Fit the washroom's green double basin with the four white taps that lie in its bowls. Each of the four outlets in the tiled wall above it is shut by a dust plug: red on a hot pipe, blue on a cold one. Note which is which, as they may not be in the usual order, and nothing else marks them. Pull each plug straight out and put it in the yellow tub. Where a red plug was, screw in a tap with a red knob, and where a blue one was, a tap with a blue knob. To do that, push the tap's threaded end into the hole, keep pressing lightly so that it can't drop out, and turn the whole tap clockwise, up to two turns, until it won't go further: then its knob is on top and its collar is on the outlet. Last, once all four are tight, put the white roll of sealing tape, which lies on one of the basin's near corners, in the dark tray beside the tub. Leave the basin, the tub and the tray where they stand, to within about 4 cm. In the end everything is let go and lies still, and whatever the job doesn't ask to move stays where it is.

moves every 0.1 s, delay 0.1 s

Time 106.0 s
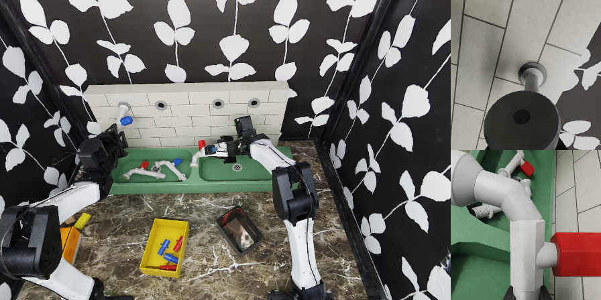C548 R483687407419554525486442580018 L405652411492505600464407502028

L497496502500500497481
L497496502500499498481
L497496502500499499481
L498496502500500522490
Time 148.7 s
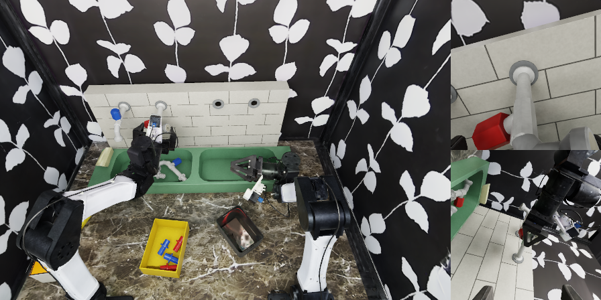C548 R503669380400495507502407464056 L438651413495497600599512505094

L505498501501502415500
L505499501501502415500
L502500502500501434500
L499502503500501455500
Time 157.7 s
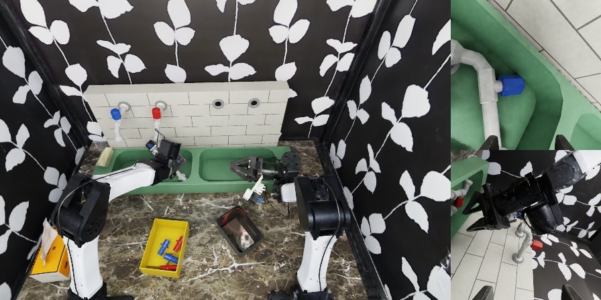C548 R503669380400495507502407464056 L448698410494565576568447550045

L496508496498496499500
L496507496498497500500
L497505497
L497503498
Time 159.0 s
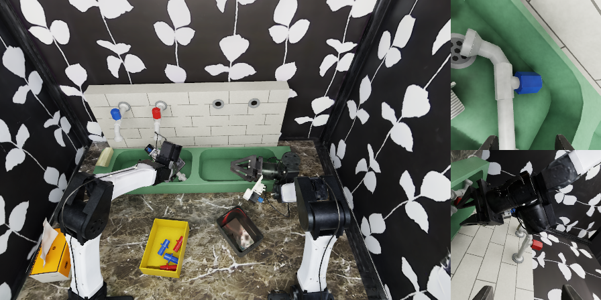C548 R503669380400495507502407464056 L446704408490570570566452558045

L494513495488500504500
L495512494487500504500
L497512496488500503500
L499511497489501502500
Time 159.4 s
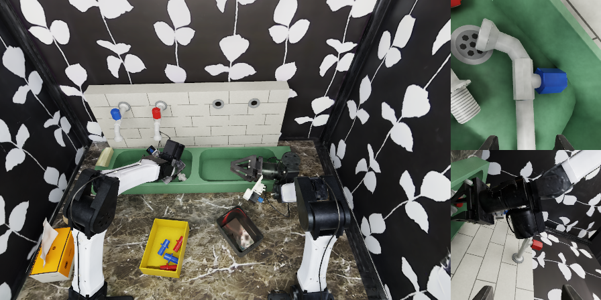C548 R503669380400495507502407464056 L444709407486578561568463563045

L499510498490501502500
L500509500490501501500
L502507503491501500500
L503508503491501500500
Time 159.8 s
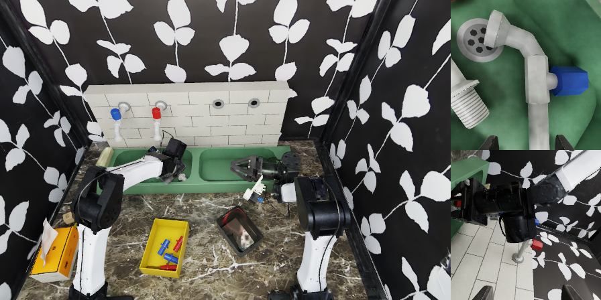C548 R503669380400495507502407464056 L443713407482582554569471567045

L502507502492501500500
L502508500492501500500
L501508498492501500500
L501509498491501500500
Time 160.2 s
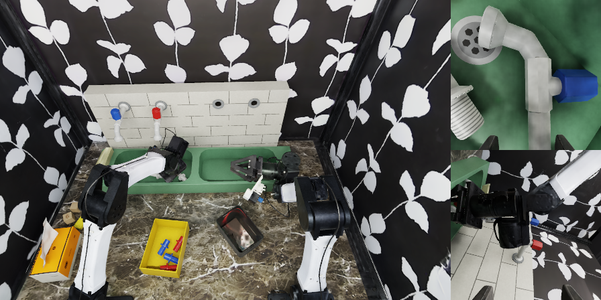C548 R503669380400495507502407464056 L443716408481585549569477569045

L502509500492501500500
L503509502493501499500
L503506500494501499500
L503505498495501499500
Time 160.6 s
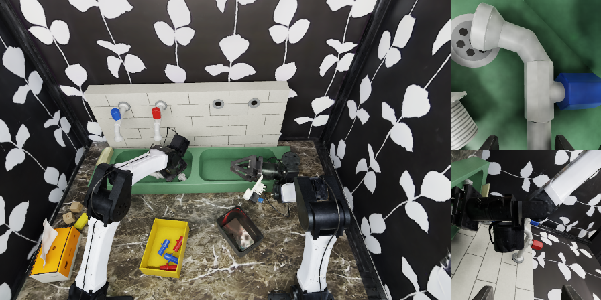C548 R503669380400495507502407464056 L443718409479587545569481570044

L502505497495501499500
L504503500496501498500
L505503503498501498500
L506502506499501497500
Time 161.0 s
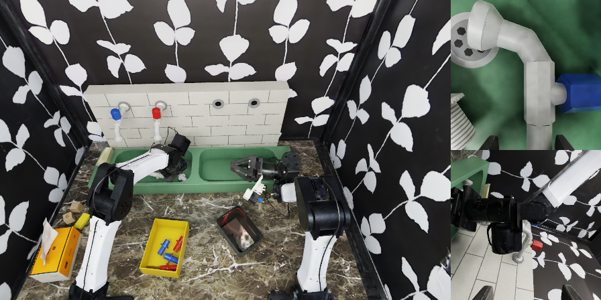C548 R503669380400495507502407464056 L443719410479588543569483570044

L506499506500501497500
L506497506500501497500
L505496505500501497500
L504497504500501497500
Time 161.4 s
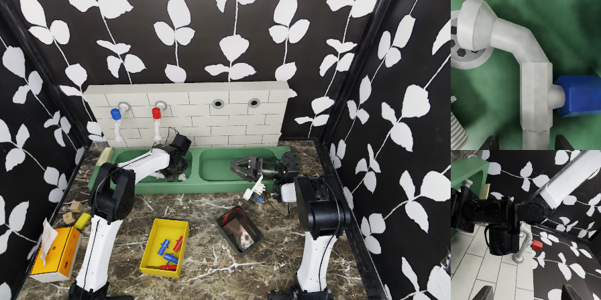C548 R503669380400495507502407464056 L443719411479588543569483570044

L504498503500501497500
L504498502500501497500
L504498502499501497500
L503498502
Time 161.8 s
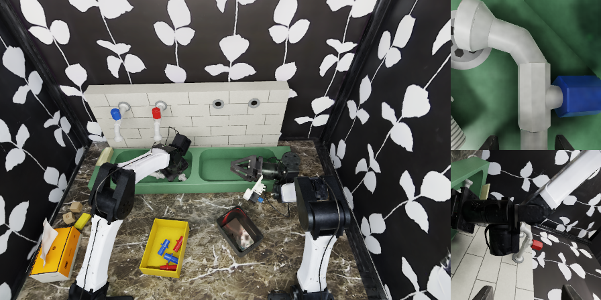C548 R503669380400495507502407464056 L444719411480588543569482570044

L502498502
hold
hold
hold
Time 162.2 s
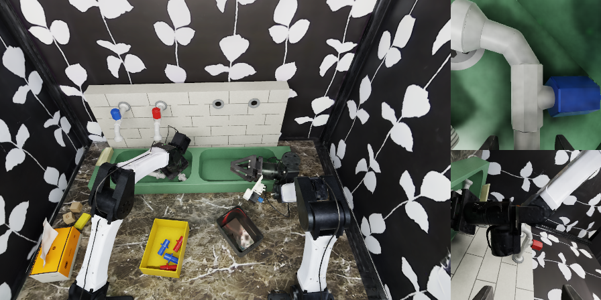C548 R503669380400495507502407464056 L444719412482589543569480570044

hold
hold
hold
hold
R490510501500500500514 L500500501501500500460
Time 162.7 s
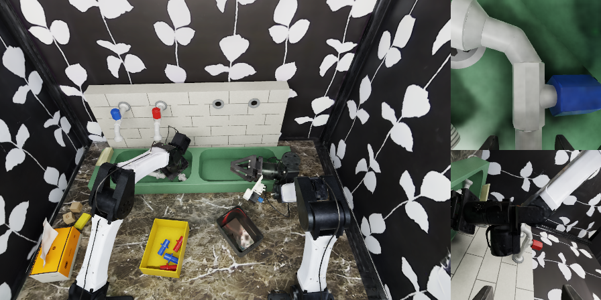C548 R503669380400495507502407464056 L444719411482589542569481570044

R481521502500500500514 L500500501501500500460
R473529505500500500508 L500501501501500500477
R467531505 L500501501500500501483
R477518505503501501500 L500501500500500501483
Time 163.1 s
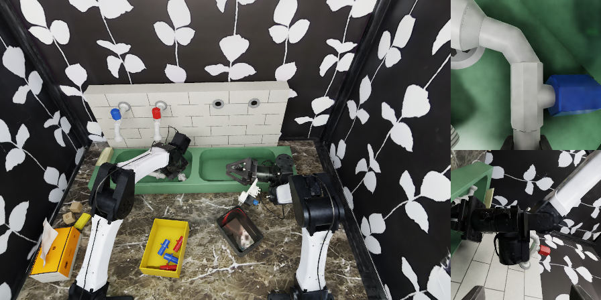C548 R498676380400495506502405468070 L444719411482589542569481570018

R489504505505502501500 L500501500500500500483
R497495506507503501500 L502494505506500498490
R499492505507502501500 L504488510511500496490
R499493504506502501500 L503483507513500496490
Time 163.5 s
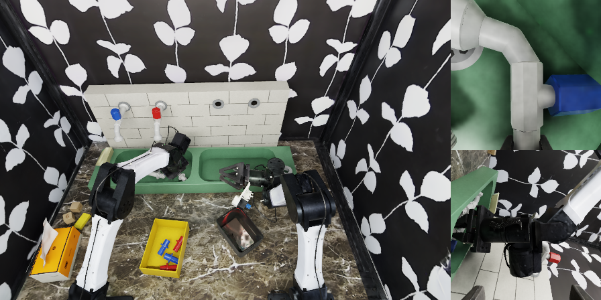C548 R494681380400496506502405469070 L445719412483588544569479569018

R499493504505501501500 L502479505513500496490
R499495503504501500500 L502475503513500496490
R500497502 L502472503514500496490
L502467502514500496490
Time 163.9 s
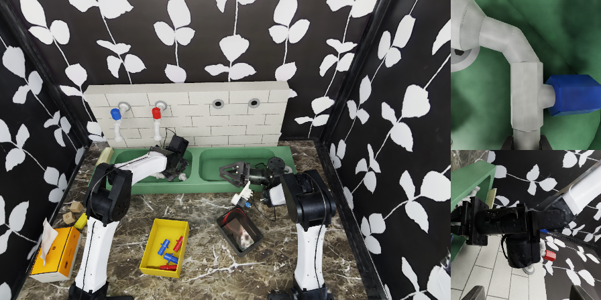C548 R494679381400495507503407464070 L445718412485585551568472567018

L503463503516500496490
L503460505517499495490
L503458506518499495490
L501451499520500494490
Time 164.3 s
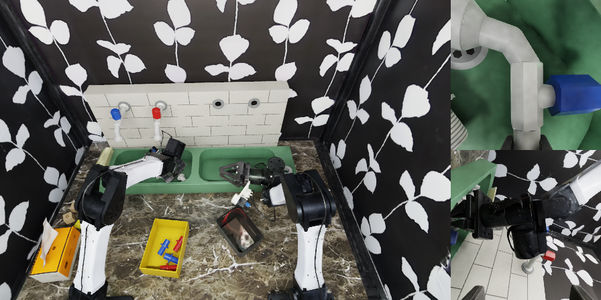C548 R494679382400495508502407463070 L444716411487581557567465565018

L499446491523500492490
L500447479516503491490
L504448474509506490490
R500498499 L507456472502509490490
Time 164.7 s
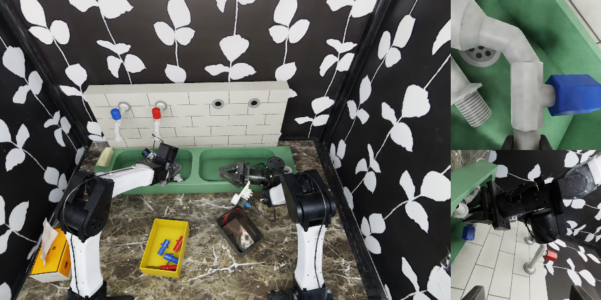C548 R494680382400495508502407465070 L442707406491574566565454560018

R500498499 L511470461494512492490
R500498499 L513480454490512493490
R500498499 L515485450488513494490
R500498499 L520485448487513494490
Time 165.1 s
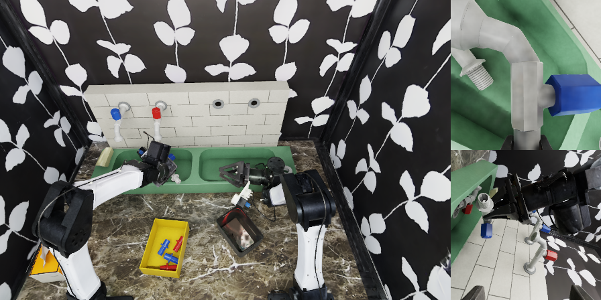C548 R494680382400495508502407465070 L444698396502577564567451556018

R500498499 L524483449486514494490
L524483454487512494490
L526479459485513494490
L529471465485514493490
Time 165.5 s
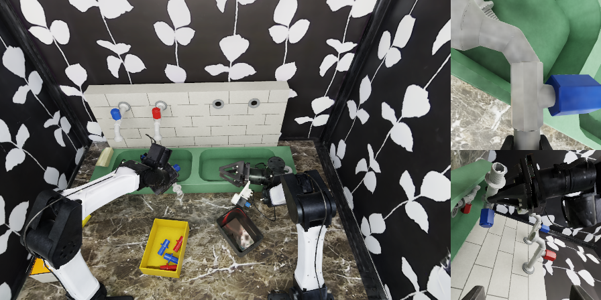C548 R494679382400495508502407464070 L450697382512586550572457555018

L523471476495532503490
L515481482505550514490
L506494484512564524490
L504496488517572528490
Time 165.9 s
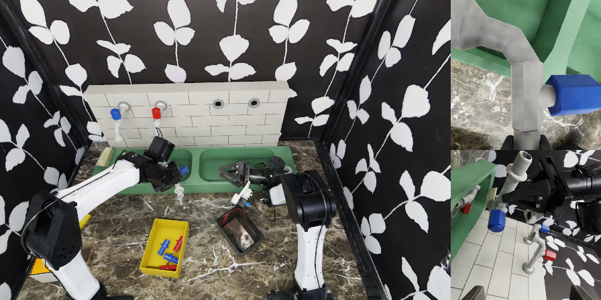C548 R494679382400495508502407464070 L455691377521589541587464533018

L505493493521576529490
L506492496523578529490
L506491498524579529490
L506491499524579529490
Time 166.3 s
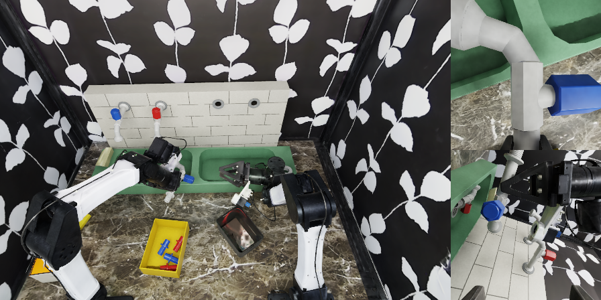C548 R494679382400495508502407464070 L454692376523589539593492463018

L506491499524580529490
L506490499525580529490
L512481502515564517490
L517473505504547506490
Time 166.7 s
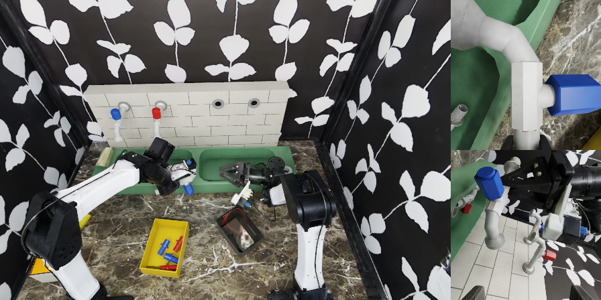C548 R494679382400495508502407464070 L454692376526589536541524412018

L518473504498529499490
L513479501495519496490
L505486496492513496490
L504487500492511495490
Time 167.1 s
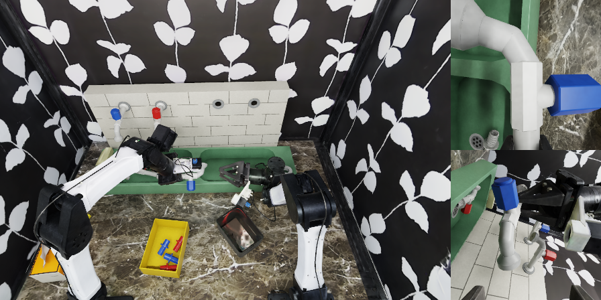C548 R494679382400495508502407464070 L459685381533590529511527404018

L504487501493509494490
L505488498494507494490
L506488496494506495490
L507488497494506495490
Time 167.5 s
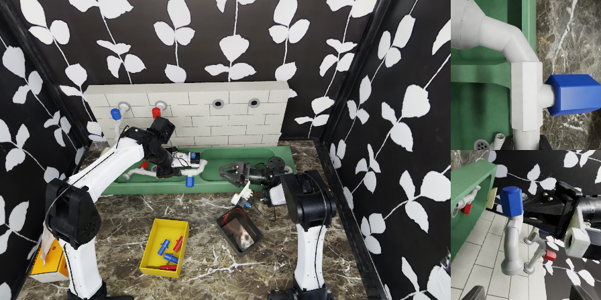C548 R494679382400495508502407464070 L458683383536591523505522403018

L506487499495506494490
L504488498495505494490
L504491495495504495490
L505492494496503495490
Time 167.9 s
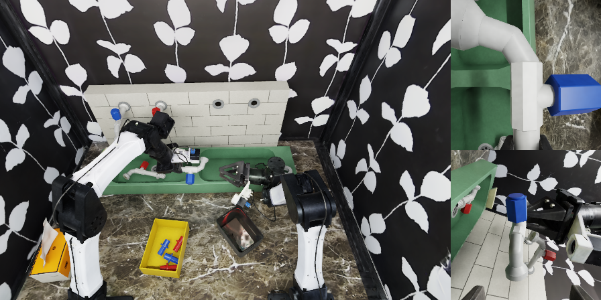C548 R494679382400495508502407464070 L459681385538591519502520402018

L506493493497502496490
L505494493498502496490
L505493495498501495490
L506493495499501495490
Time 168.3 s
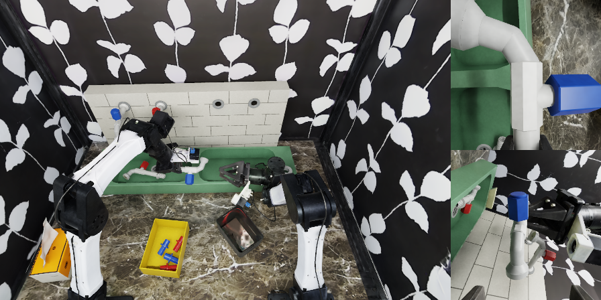C548 R494679382400495508502407464070 L459681385538591516500518402018

L505493496499501496490
L503494498
L502494498
L501495499
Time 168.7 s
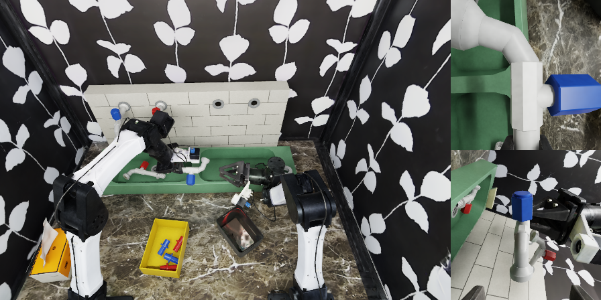C548 R494679382400495508502407464070 L460680384541590515500516401018

L500497500
L499497500
L499497500
L499497500
L499497500
L499497500
L499497500
L499497500
L499497500
L499498500
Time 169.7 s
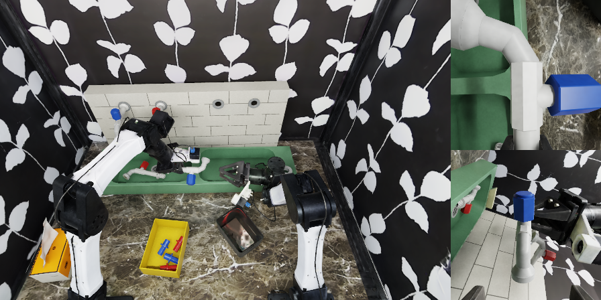C548 R494679381400495508502407464070 L460680383542590514500516401018

hold
hold
hold
hold
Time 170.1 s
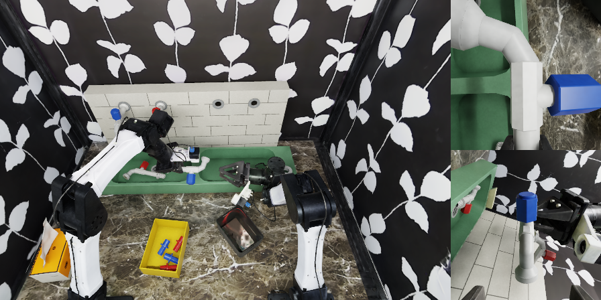C548 R494679381400495508502407464070 L460679383542589515500517401018

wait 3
R489501500499500499509
R477503499499501498509
R464502502499501498505
R459501505
R468499510
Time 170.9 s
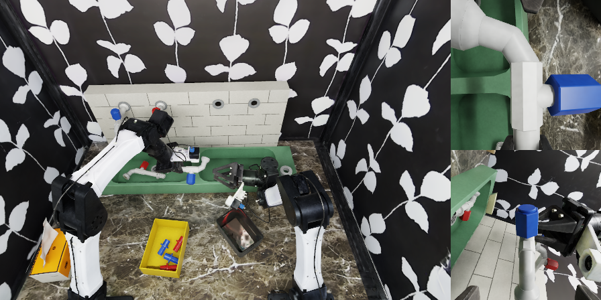C548 R486680379400496506502406465078 L460679383542589515500517401018

R474499513500503499500
R478503513499503499500
R478505512498503499500
R479508510498502499500
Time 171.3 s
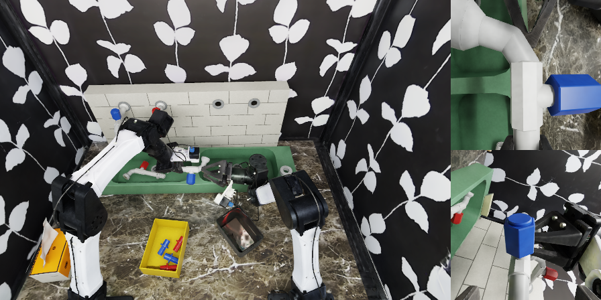C548 R478677380400496506501407463078 L460679383542589515500517401018

R485511510497502498500
R488512510497502498500
R489511509497502498500
R487510508
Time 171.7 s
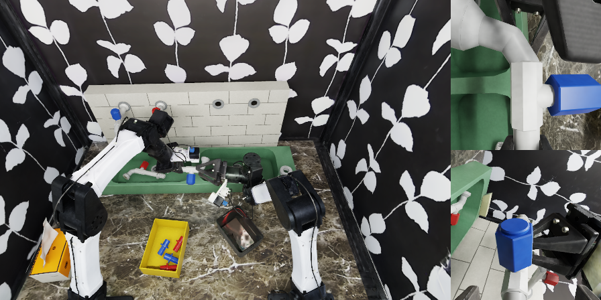C548 R474676381400496507501407463078 L460679383542589515500517401018

R486511507
R486511508
R489511508
R492511507
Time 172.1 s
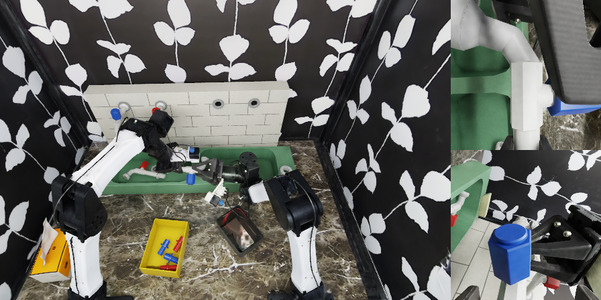C548 R471676381400496508501407463078 L460679383542590515500517401018

R494511506
R495511506
R495511505
R495511505
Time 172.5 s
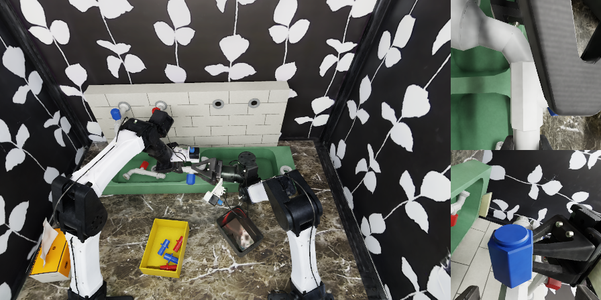C548 R470676382400497508500407464078 L460679383542590515500517401018

R496510504
R498506503
R499502502
hold
